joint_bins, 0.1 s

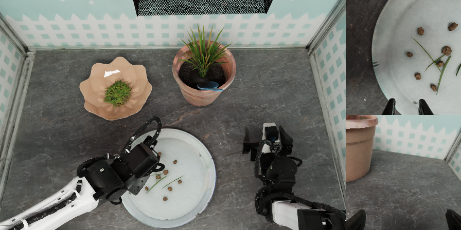R joints 0 87 11 65 2 -9, 360 -310 109, 98 -3 -22, 0 -98 17, 94. L joints -50 87 62 -49 -13 -12, 236 86 114, 36 -6 -93, -55 -82 -16, 24. Camera 58 -34 916, 40 1 -91, 0 -100 -1

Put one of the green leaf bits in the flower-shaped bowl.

128 128 128 128 128 128 255 126 136 134 125 132 130 55
